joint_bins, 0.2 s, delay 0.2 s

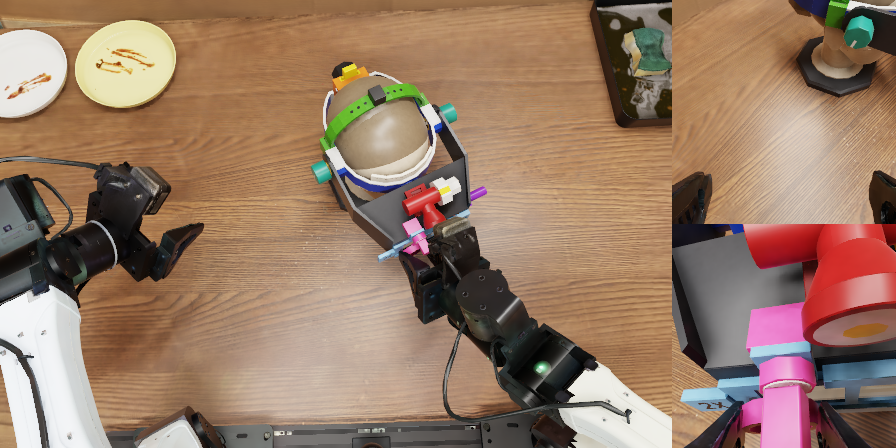R joints 41 54 18 5 8 19, 251 -65 127, 74 46 -49, 41 -89 -21, 35. L joints 27 71 58 -52 51 59, 294 251 222, 58 -57 -57, -70 -71 0, 76. Camera 36 34 888, 33 1 -94, -3 -100 -3

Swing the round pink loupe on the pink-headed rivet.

127 128 128 129 126 128 87 128 128 128 128 128 128 207
